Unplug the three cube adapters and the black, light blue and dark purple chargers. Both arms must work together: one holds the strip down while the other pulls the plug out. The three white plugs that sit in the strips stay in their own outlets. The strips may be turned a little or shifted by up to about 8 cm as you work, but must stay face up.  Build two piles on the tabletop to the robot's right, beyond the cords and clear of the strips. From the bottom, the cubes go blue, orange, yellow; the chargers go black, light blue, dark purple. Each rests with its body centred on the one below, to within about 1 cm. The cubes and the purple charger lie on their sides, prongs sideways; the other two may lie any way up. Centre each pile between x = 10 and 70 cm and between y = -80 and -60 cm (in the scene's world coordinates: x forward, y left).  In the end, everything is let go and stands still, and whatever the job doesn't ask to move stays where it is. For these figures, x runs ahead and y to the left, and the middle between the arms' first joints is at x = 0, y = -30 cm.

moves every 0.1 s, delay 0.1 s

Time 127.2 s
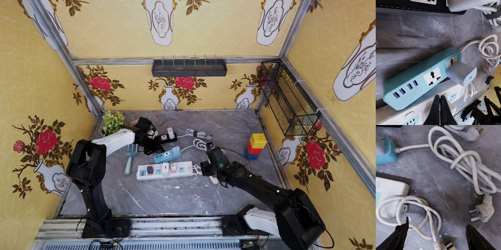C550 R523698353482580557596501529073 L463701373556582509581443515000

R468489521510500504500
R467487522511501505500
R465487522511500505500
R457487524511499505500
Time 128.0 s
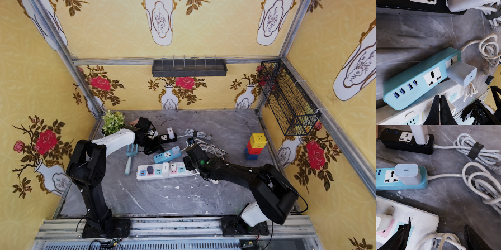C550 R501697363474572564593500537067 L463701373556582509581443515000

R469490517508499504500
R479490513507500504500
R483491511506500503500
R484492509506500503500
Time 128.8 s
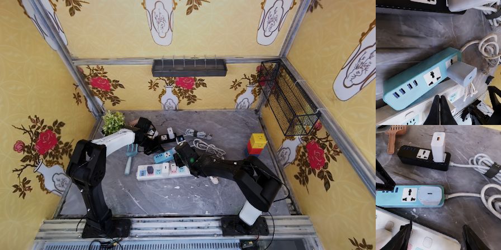C550 R489696368470567568591500541065 L463701373557582509581443515000

R488493507505500502500
R487494506505500502500
R490494506504500501500
R493495505504501501500
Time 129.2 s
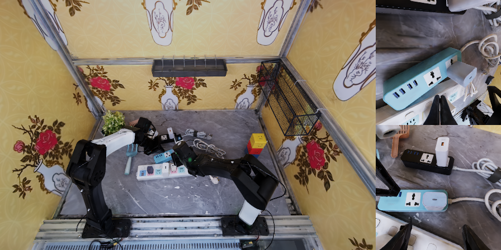C550 R486695369468565569591500542065 L463701373557582509581443515000

R496495504503501501500
R497496503503501501500
R497496502503501501500
R497496503503501501500
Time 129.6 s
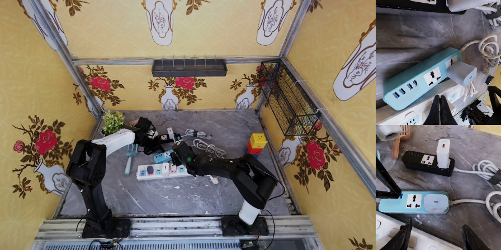C550 R485695369468565569591500542065 L463701373557582509581443515000

R497497502
R498498502
R499498501
hold
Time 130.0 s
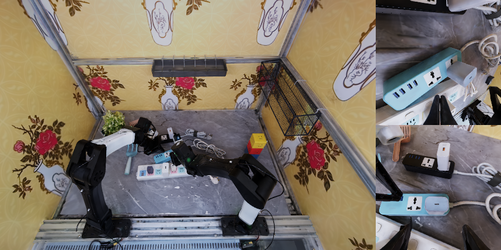C550 R485694370468563571591499541065 L463701373557582509581443515000

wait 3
R498504504 L503507500
R495507508 L506513500
R493513512 L509521501500501500500
R493517515500501500500 L510525502
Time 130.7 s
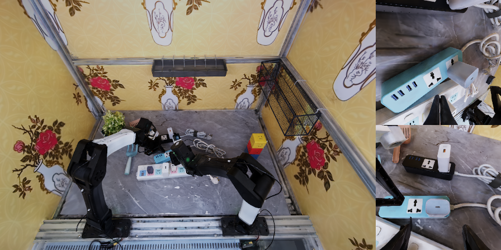C550 R483695371468563571591499541065 L464703373556582508581443514000

R494517515 L508523504
R495514515 L506517505
R498509513 L504510505
R498507511 L503508505
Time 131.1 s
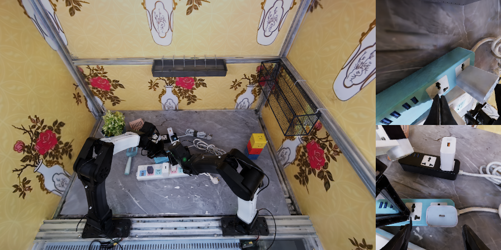C550 R481702374469564571591499541065 L467710372556582506581443514000

R498506509 L501508504
R498508508 L500510503
R500508507 L499510502
R500508507 L498511501
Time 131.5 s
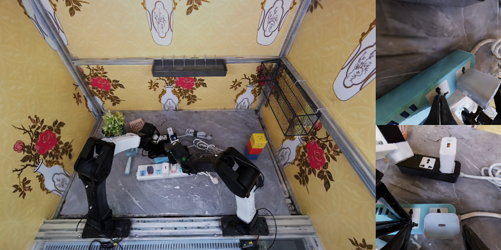C550 R480703377469563572592499540065 L467711373557582508581442512000

R500508506 L497514500
R499507506 L496515499
R500506504 L495515498498498502500
R500504503 L494515498497498503500
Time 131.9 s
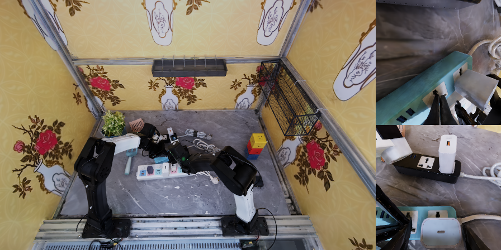C550 R479705378470562572592499540065 L468711373559580509579440511000

R501503502 L494515497497498503500
R501503502 L494515497497498504500
R501503501 L494515497497498504500
R501503501 L494515497497498504500
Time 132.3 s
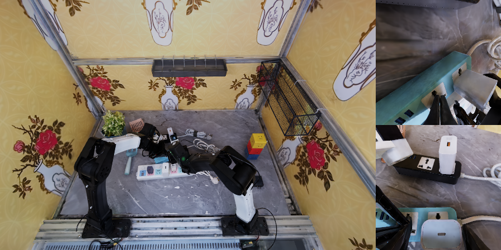C550 R479705378469562572592499540065 L468711374560580509579439511000

R501503501 L493514497497498504500
R500503500 L493514497497498504500
L493514497497498504500
L494514496497498504500
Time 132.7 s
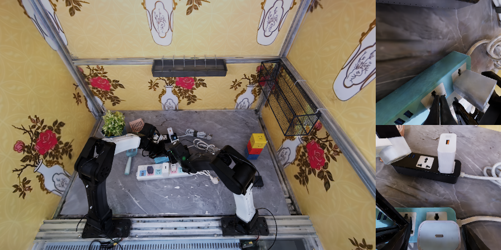C550 R480706379469563571592499540065 L469711374560579509579439511000

L494514496497498504500
L494514496497498504500
L493514497497498504500
R500499500500500500460 L493514497497498504500
R500499500500500500460 L493514496497498505500
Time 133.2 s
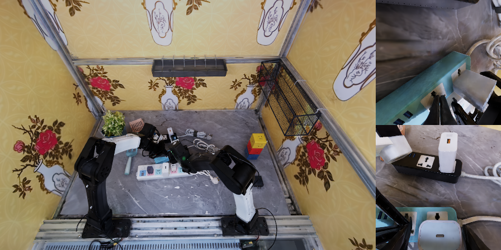C550 R479706379469563571591499540056 L469711374561579509578439511000

R500499500500500500460 L494514496497498505500
R500500500499500500460 L493514496497498505500
R500500500499500500460 L492514496497498505500
R500500500499500500460 L492514496497498505500
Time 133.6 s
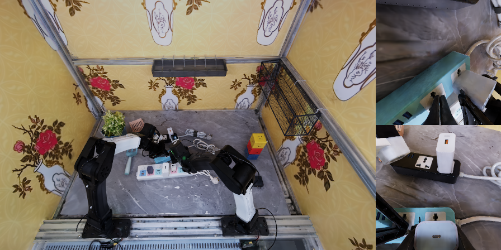C550 R480706379469563571592499540042 L469711374561579509578439511000

R500496499 L492514496497498505500
R500493500 L493514496497498505500
R500490500 L493514496497498505500
R500488499 L493514496497498505500
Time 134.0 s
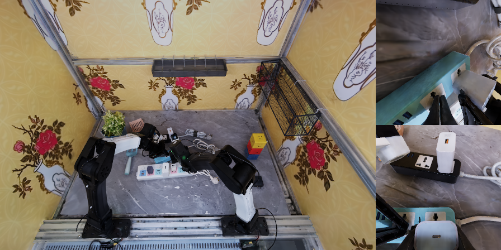C550 R480706379469564571592499540042 L469711374561579509578439511000

R500486499 L492514496497498505500
R500484499 L492514496497498505500
R500482499 L492514496497498505500
R500481499 L493514496497498505500
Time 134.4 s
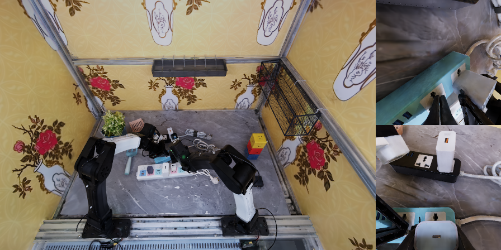C550 R480706379470565570592500540042 L469711374561579509578438511000

R500478499 L493514496497498505500
R500475499503500501490 L492514496497498505500
R500470499503500501490 L492514497497498505500
R500465500503500502490 L492514497497498505500
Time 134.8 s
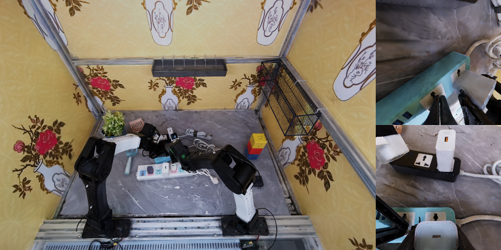C550 R480706379470566569592500540042 L469711374561579509578438511000

R499465501504500502490 L492514497498498506500
R498467502505500503490 L491515497498497506500
R498467503506500503490 L490515498498497507500
R497467504506500504490 L490515498498497507500
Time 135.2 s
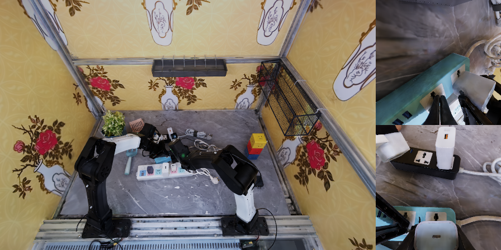C550 R481706378471568567592499540042 L470710373563578508577437511000

R497467504506500504490 L490515498498497507500
R497467504507500504490 L490515498498497507500
R496468505507500504490 L489516499499497508500
R495470506507501505490 L488516499499497509500
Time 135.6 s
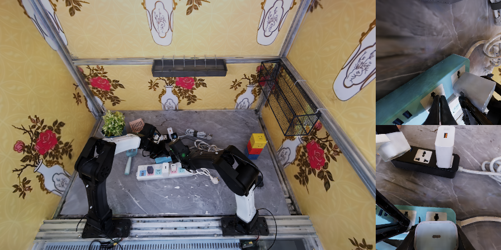C550 R482705377472569567591498540042 L470710373564576507576436511000

R493473508507501506490 L486518500499496510500
R491475508507501507490 L485518501499496511500
R490477509507501507490 L484520500499496511500
R490479508507500507490 L484520500499496512500
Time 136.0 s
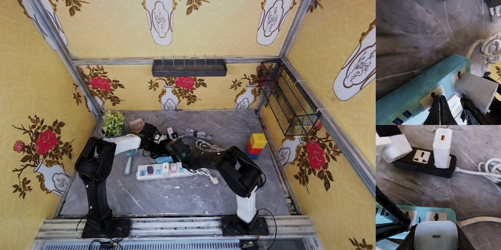C550 R482701378472567568592498540042 L471710373565576507575435510000

R495499503 L488513499499497509500
R508540493492500492490 L488513499499497508500
R514561488486500486490 L488513500499497508500
R515559487486500487490 L488513500500497508500
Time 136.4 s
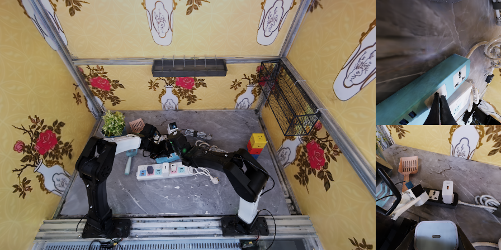C550 R476684382463551577591506540042 L470711373564577507576436511000

R514547488488500489490 L488513499500497508500
R510528492492500493490 L488513499499497508500
R504510497497500497490 L488513498499497509500
L488513499499497509500
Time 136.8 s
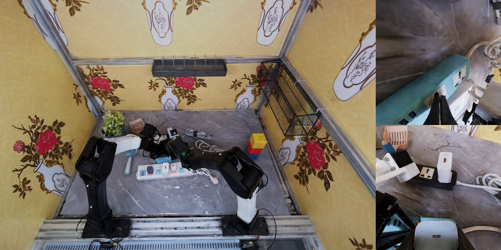C550 R480697379469563571592499540042 L470711373564577507576436511000

L488513499499497508500
L488513500499497508500
R506495498498498498490 L488507499499497508500
R512491495497497496490 L488502499499497508500
R525487489494494491490 L489493499500497508500
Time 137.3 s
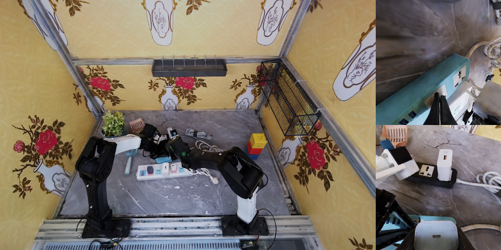C550 R480698378470565570591499541042 L470711373564577507576436511000

R534480486493491489490 L489484499500497508500
R527479487495491491490 L489484499500497508500
R530486483493490489490 L489477499500498506500
R534496479490488486490 L493469500500499504500
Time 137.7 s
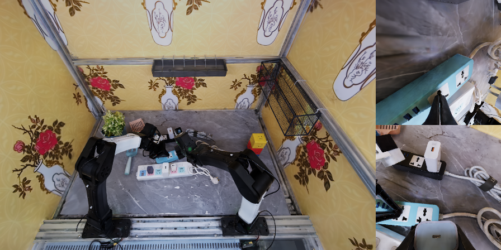C550 R490694377473571565589493545042 L469711372560580507579440512000

R531499479490488487490 L495466500
R535495479490488486490 L493460500503501499500
R537494477490487485490 L492455499505503496500
R532494478491488487490 L493453502507504494500
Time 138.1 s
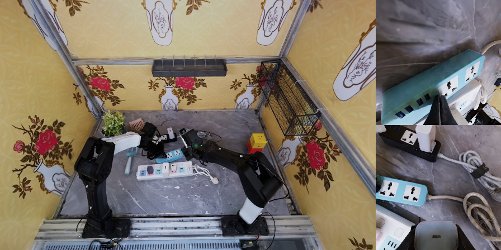C550 R500695373478581555584487553042 L465710370553585502583447517000

R534491478491487487490 L488451501508506492500
R536490478490486486490 L484452497509509491500
R532490481491488488490 L486454496508510490500
R533487481491487487490 L482456491508512489500
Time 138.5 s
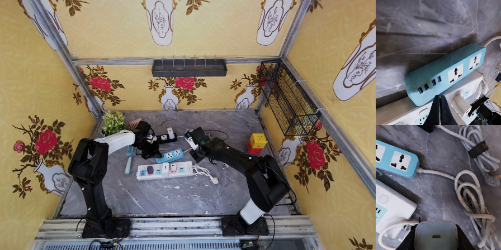C550 R512695367486589544576481562042 L458706368553585500584448515000

R534486481491486487490 L480460486507514489500
R530485482492487489490 L483462487507513489500
R533486481492487488490 L481467484507513489500
R536487479491486487490 L480472482507514488500
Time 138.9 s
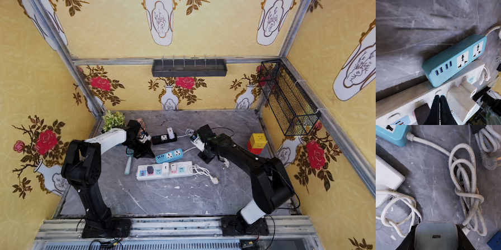C550 R523695363495594534567478571042 L449703365555583496583445508000

R532488482492487488490 L483473484507512488500
R535489481491487487490 L482477485507512488500
R537490480491487486490 L482481485508513488500
R534491482492488487490 L486482487508512489500
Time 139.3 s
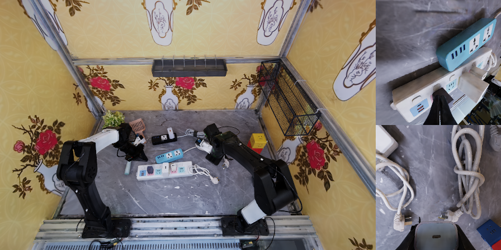C550 R534694358503597524557479580042 L440703360558581490581442501000

R537492481492488486490 L487484489507511490500
R540495480490487484490 L490485491507510490500
R537496480491488486490 L493486492506508490500
R540499478489487484490 L498487495504505491500
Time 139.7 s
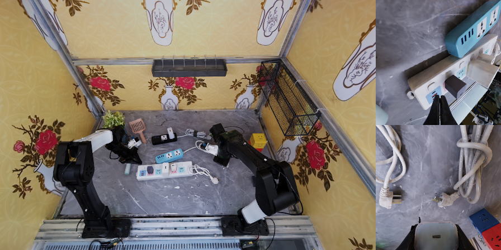C550 R544694356513598518546478586042 L434704356560579487579439492000

R543501474488486483490 L504485499504504492500
R538501475489488485490 L507483501504502492500
R541500475488487484490 L508482503504501493500
R543499475488487483490 L508482504504500493500
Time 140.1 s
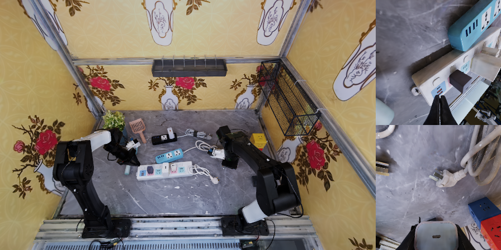C550 R555696351525596511535480591042 L432705354560578484578438489000

R538499477489488485490 L508482504504500493500
R541499475488487484490 L507483505504500493500
R542499476487486483490 L505485505504499495500
R538498478488488485490 L503487506504499497500
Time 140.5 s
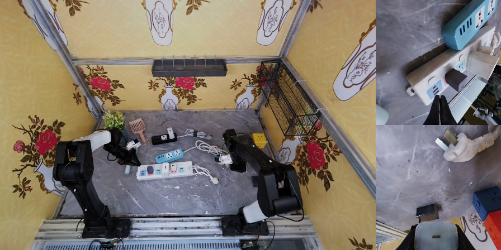C550 R567698346537593505524485596042 L433703353563576484575435489000

R540499480488488484490 L501491505504499498500
R538499482489487484490 L500494504503499499500
R536499482489488485490 L499498502
R530501485491489487490
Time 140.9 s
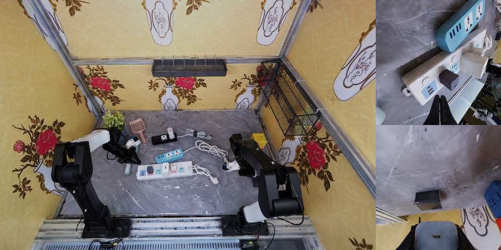C550 R578700341548587500514493599042 L434700355566574487573433488000

R525502489493490489490
R520503490494492490490
R517502492494493492490
R512499494496495493490
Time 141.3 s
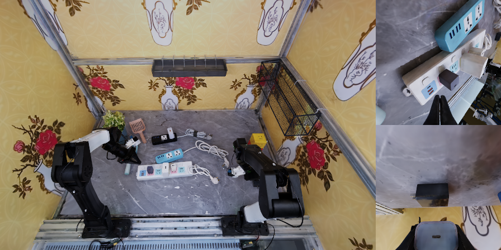C550 R585703339556583499507497600042 L434700355566574487573433488000

R509500494496496495490
R507502493496497496490
R506504492496497496490
R506505492495498496490
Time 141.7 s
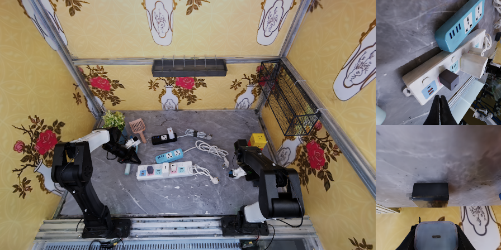C550 R587704339558582500504497600042 L434700355566574487573433487000

R505506492495498496490
R505504493495498497490
R505502492495498497490
R504499492496499497490
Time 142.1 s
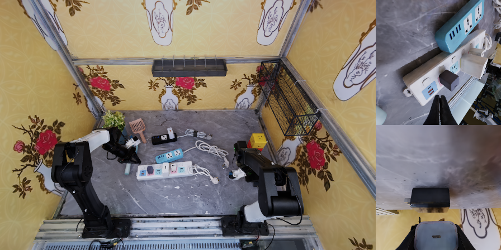C550 R587706339559581501503497600042 L434700355566574488573433487000

R504499492495499497490
R504499491495499497490
R504499490495499497490
R503499491495499498490
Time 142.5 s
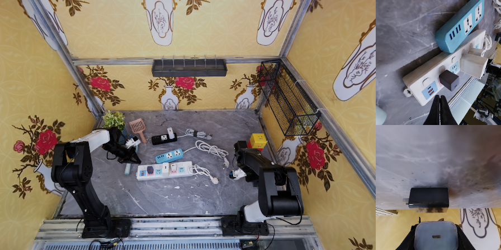C550 R587706339559581501503497600042 L434700355566574488573433487000

R502498492496499498490
R501498495497500499490
R500499497
R500499498
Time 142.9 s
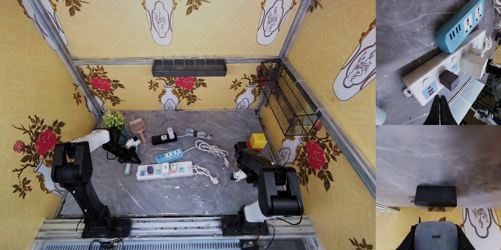C550 R588706337561579498502501600042 L434700355566574488573433487000

hold
hold
hold
hold
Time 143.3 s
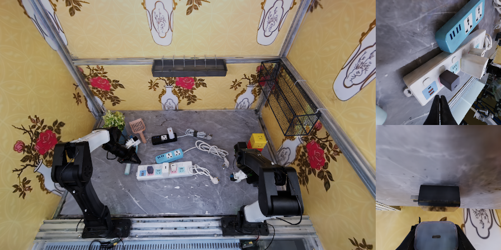C550 R588706336561579497502502600042 L434700355566574487573433487000

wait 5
R500503503
R500506504
R501506504
R501509504
R501510504
R500509502
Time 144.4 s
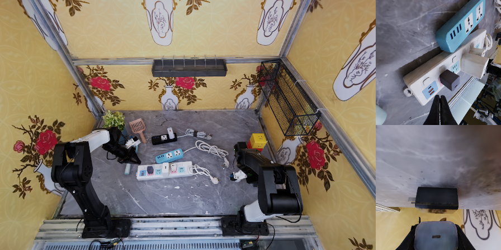C550 R588707337561579498502501600042 L434700355565575487573433487000

R500509501
R500509499
R500509499
R500508498
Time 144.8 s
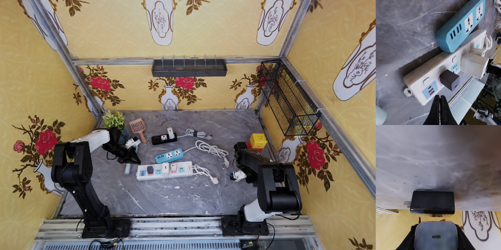C550 R588709338561579498502500600042 L434700355565575487573433487000

R500506499500499500529
R500505499500499500529
R500505498499499500526
R500504498
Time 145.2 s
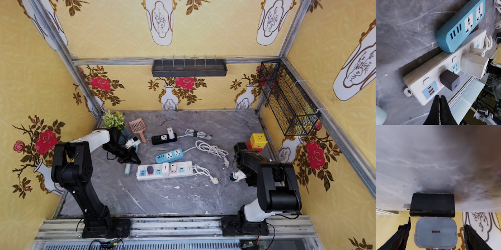C550 R588709338561579498502500600069 L434700355565575487573433487000

R500503498
R500503499
hold
hold
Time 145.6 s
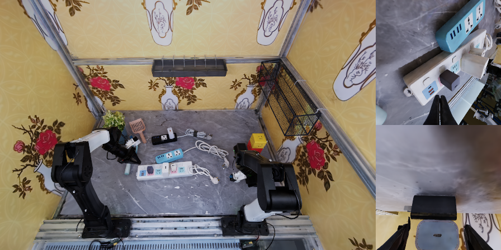C550 R588710338561579498502501600070 L434700355565575487573433487000

hold
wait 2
R494490500
R488480500
R480466501501501501500
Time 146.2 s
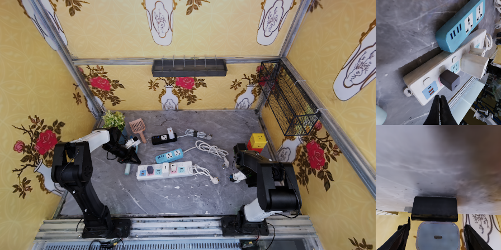C550 R588710337561579497501502600070 L434700355565575487573433487000

R473454503503502501500
R465453500506507504500
R459459493506510507500
R456470486506515510500
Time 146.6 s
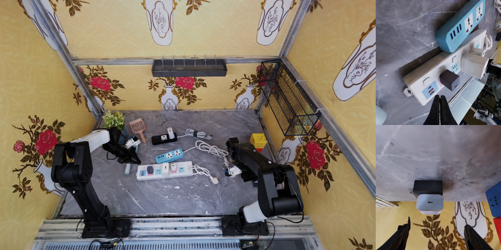C550 R579698341561580502500497600070 L434700355565575487573433487000

R455477483507517513500
R462483484507517512500
R460484486509518513500
R457483488510519514500
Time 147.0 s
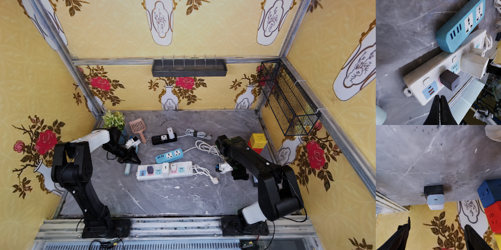C550 R567693339554584502510491599070 L434700355565575487573433487000

R459484490510517514500
R458483491511518514500
R457483490511519515500
R460483492510517514500
